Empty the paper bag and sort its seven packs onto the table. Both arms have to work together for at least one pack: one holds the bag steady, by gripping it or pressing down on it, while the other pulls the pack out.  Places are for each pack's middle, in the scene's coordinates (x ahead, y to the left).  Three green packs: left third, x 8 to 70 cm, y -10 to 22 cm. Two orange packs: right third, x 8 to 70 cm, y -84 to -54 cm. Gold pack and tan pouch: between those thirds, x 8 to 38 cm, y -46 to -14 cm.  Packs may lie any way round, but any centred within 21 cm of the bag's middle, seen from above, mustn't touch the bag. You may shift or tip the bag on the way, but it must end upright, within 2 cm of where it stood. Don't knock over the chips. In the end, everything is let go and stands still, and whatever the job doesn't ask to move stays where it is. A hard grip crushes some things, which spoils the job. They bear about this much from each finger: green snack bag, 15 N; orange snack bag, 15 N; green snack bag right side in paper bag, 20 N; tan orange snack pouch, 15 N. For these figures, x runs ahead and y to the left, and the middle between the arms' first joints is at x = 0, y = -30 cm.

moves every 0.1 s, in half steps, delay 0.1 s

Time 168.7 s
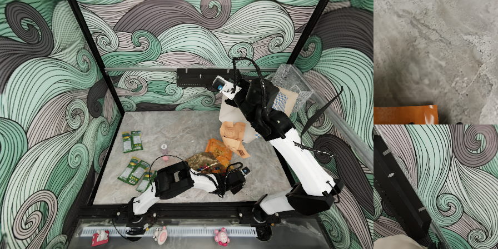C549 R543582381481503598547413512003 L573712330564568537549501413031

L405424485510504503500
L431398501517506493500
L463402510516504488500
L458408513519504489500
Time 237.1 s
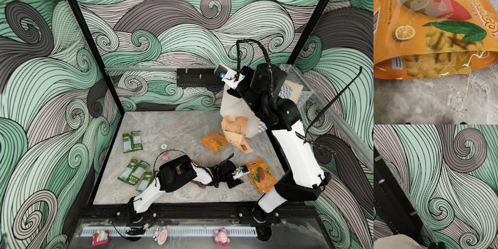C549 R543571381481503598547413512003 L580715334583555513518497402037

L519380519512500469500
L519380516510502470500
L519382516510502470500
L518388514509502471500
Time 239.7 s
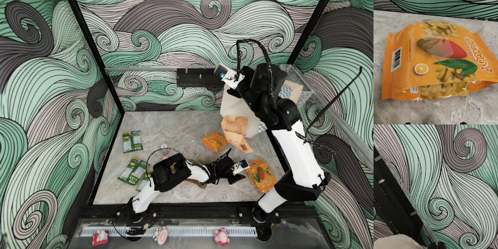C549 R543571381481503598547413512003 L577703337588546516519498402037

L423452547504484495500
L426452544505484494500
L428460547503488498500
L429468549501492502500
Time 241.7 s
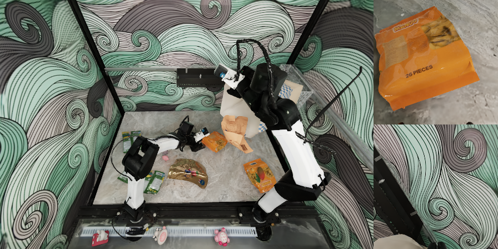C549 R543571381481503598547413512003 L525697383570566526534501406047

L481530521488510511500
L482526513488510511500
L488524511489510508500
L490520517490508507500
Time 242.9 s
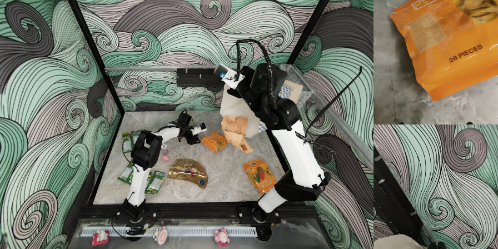C549 R543571381481503598547413512003 L520702395563575519527501404047

L498512494491502501500
L501512494490502500500
L499510496492502499500
L500512497492502499500
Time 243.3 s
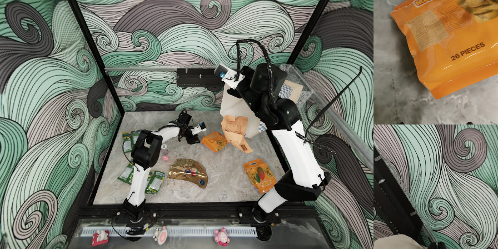C549 R543571381481503598547413512003 L519702395563576518527501404047

L499512496494502499500
L499508496
hold
hold
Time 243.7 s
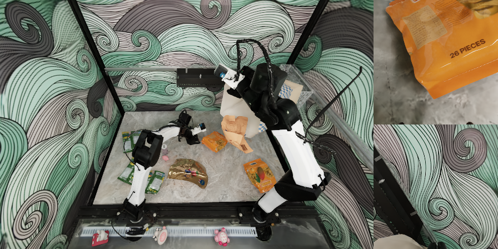C549 R543571381481503598547413512003 L519704395563576516526498404047

hold
hold
L502524503500500503500
L506550505498500504500
L515570507499502506500
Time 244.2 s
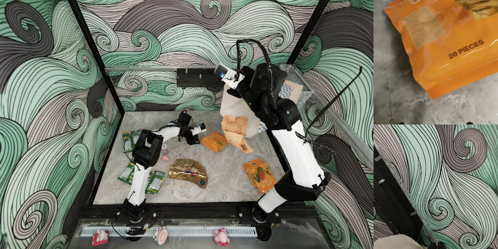C549 R543571381481503598547413512003 L519705395563576515526497403047

L521578509500502507500
L544550510506502498500
L565518512512502489500
L587494511516502481500
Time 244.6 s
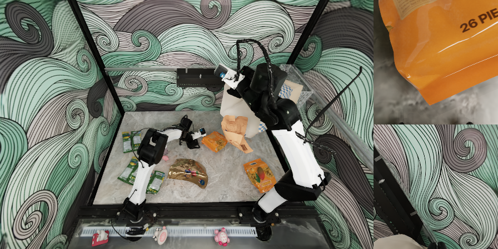C549 R543571381481503598547413512003 L521717394562578511525494403047

L594490506513502478500
L600492501511500477500
L603488502510498476500
L606488499508496474500
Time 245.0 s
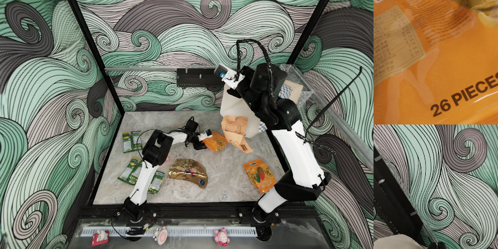C549 R543571381481503598547413512003 L533718394568572513522497403047

L611486496509496471500
L595486495507496475500
L594486496507494475500
L596486496507494475500
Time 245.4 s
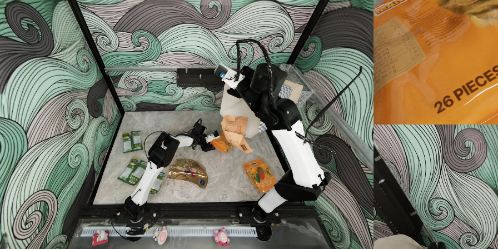C549 R543571381481503598547413512003 L547718392575564515522497403047

L588486498508494477500
L594486496509494479500
L595486495507492480500
L583486501509490481500
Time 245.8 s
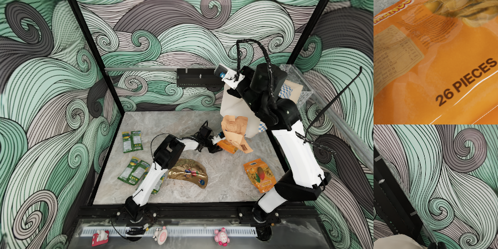C549 R543571381481503598547413512003 L559717390581557516522496402047

L584486500508490484500
L586486499508488484500
L572486504508488487500
L573488499508488487500
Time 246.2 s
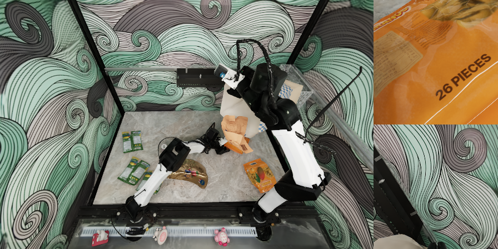C549 R543571381481503598547413512003 L572717389584551518523497403047

L570488498508488487500
L571486503507486485500
L553488501506488488500
L546488501505488489500
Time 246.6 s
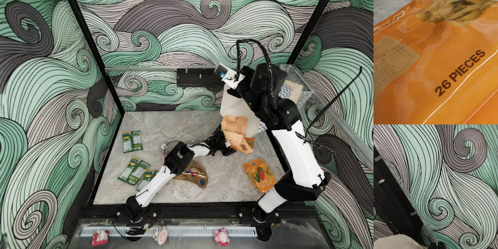C549 R543571381481503598547413512003 L581717387586547520524497403047

L540488503506490491500
L539488506507490490500
L537488503506490491500
L534488500504492492500
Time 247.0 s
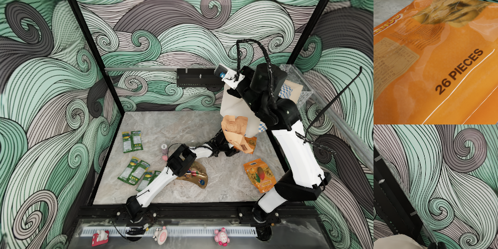C549 R543571381481503598547413512003 L586717387587545522526497403047

L533488501504492492500
L532488499505492494500
L529488499505492494500
L526488498505492494500
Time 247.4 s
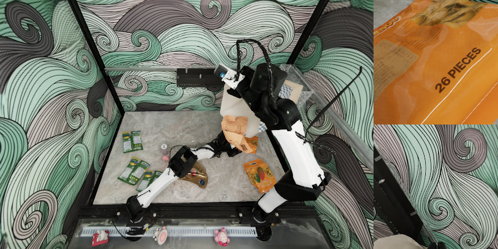C549 R543571381481503598547413512003 L589717387587543523527497404047

L520488500504492495500
L517488503504492495500
L512488503504492495500
L512488503504494495500
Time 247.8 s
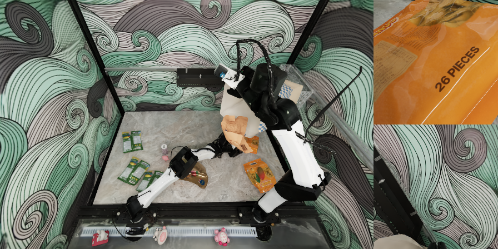C549 R543571381481503598547413512003 L591717387587542524527497404047

L511488502504494495500
L511488502504494495500
L511488502505494496500
L510488503505496496500
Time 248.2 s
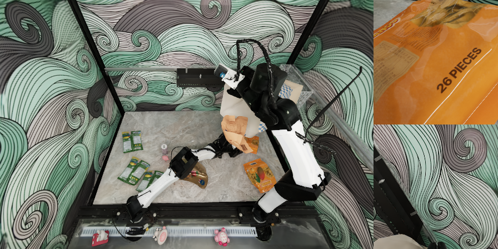C549 R543571381481503598547413512003 L591717387587542525529497404047

L507490502
L504490505
L501490504
L501492504
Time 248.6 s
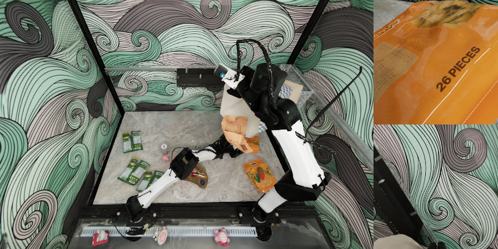C549 R543571381481503598547413512003 L592717386587542526530498405047

L500494503
L500496503
hold
hold
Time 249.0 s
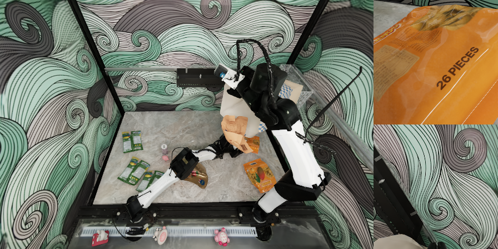C549 R543571381481503598547413512003 L593716387587541527530499405047

hold
L469498495
L441498486
L444498484
L433484482498500504500
L425476483501498504500
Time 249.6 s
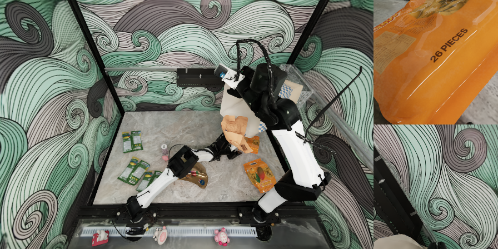C549 R543571381481503598547413512003 L587717384588540527530500405047

L430476479
L430462479505494506495
L435448478512492506495
L432436475516490508493
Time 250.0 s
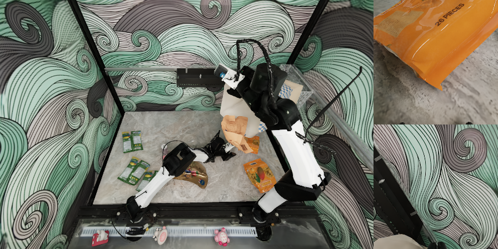C549 R543571381481503598547413512003 L577717381586543529532500405045

L451436487515492504493
L460434492516492501493
L462446493514492502493
L459458488511492505493
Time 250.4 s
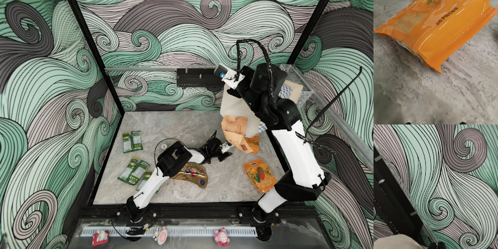C549 R543571381481503598547413512003 L570712378583544534535506407035

L463458490511494505493
L467458492511494502493
L471458491511494502493
L474462492508496501494
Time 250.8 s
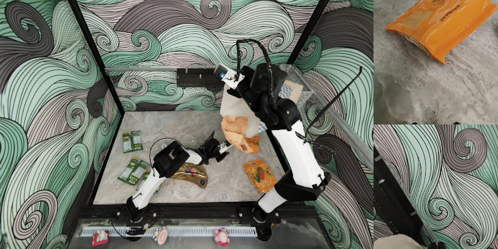C549 R543571381481503598547413512003 L565709377581544538538510408025

L474464492508496501500
L475464489507496502500
L476466490507496502500
L481468491506498501500
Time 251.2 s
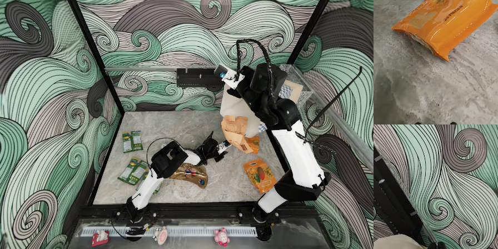C549 R543571381481503598547413512003 L563707377580544541540512409021

L487472492
L489478491
L489480491
L489480491
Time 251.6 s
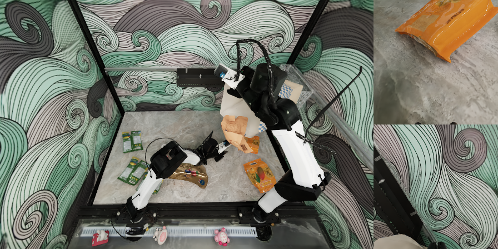C549 R543571381481503598547413512003 L562706377579544542540513409021

L491480491
L496484495
L498496497
L498506497
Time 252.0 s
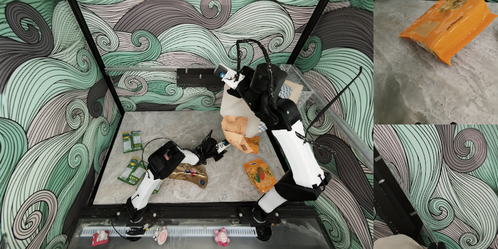C549 R543571381481503598547413512003 L561703376580543543541514410021

L498512497
L500510497
L500506497
L500506497
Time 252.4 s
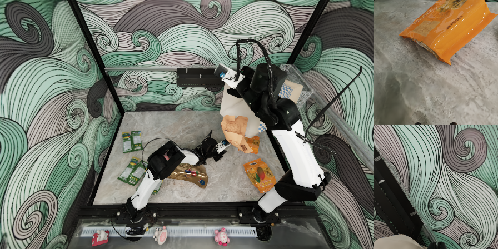C549 R543571381481503598547413512003 L561703376580543543541514410021

L499506498
L500506500
L500506500
L500506500
L500506500
L500506500
L500506500
L500506500
L500504500
L500504500
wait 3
L480492480509500509500
L462482458520498517500
L456476450523498521500
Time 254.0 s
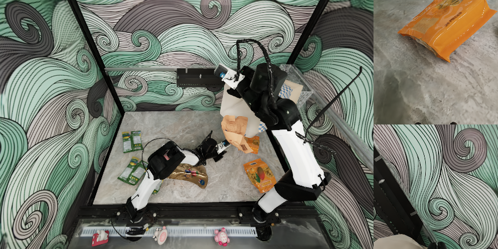C549 R543571381481503598547413512003 L559705374578545543540516410021

L455448449531498519500
L454434454536496518500
L451446459533496518500
L450458455533496521500
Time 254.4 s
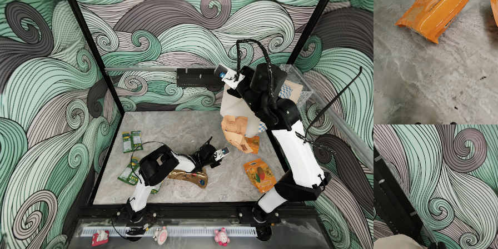C549 R543571381481503598547413512003 L552701364573549548537531412021

L449466451535494524500
L454476457529494523500
R496530501502500499497 L461476459532494524500
R491558501504500495497 L462476466535492524500
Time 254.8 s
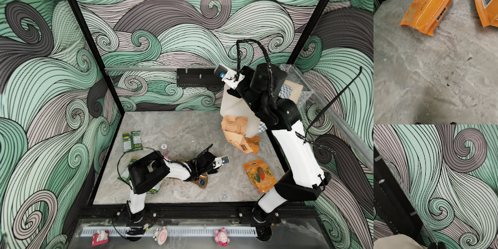C549 R543572381481503598547413512003 L547697354568549554531548418021

R493560500504500495497 L466484473529492523500
R494542495512500499497 L466486468530492525495
R493526490520502503497 L465484466533490525495
R498518487520502503497 L465486469528490522500
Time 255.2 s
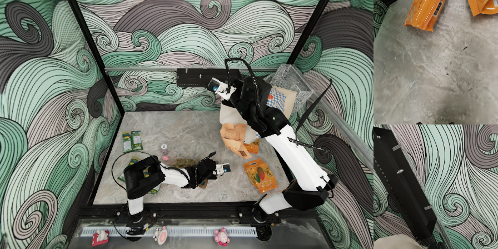C549 R540588383480509598542411517003 L544695347562548562525562426018

R496524491518502501497 L464486464529492523500
R495528496520502500497 L462484466533490525500
R496526495517500500497 L464486472531490522500
R490532497515500497497 L465488466532490524495
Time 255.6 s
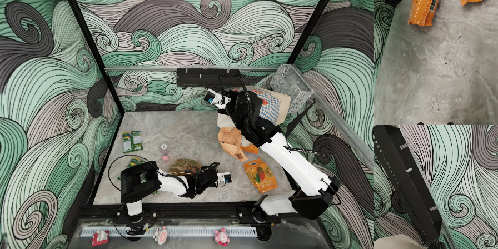C549 R538598383479506598539409514003 L541694339557546568517575436017

R488532497518498497497 L462488466533488525495
R490526493516498498497 L463486470528488522500
R486532495515496497497 L471488487521490515500
R484532495518494497497 L473488507513488508500
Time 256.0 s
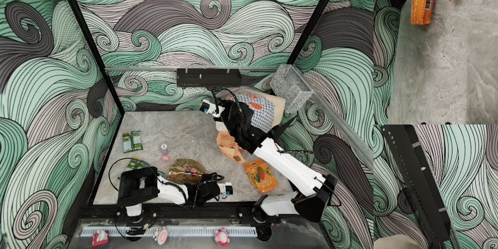C549 R535609385478505597535407513003 L539693331553542574508584447013

R485526493516494498497 L477492512508490504500
R480536493516490495497 L479494513504492502500
R476534490518486494497 L483496510504494502500
R475530489516486495497 L484496509503494500500
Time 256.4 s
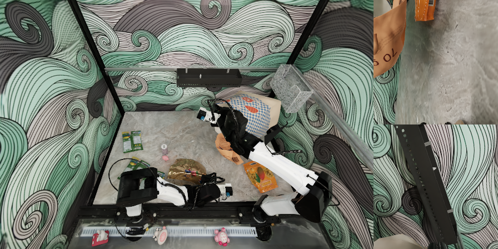C549 R533619385476503597531405510003 L537693331550540577508586450013

R468536484517482493497 L488496507
R464536482517478493497 L492496506
R465536483517478493497 L495498504
R466536480515474494497
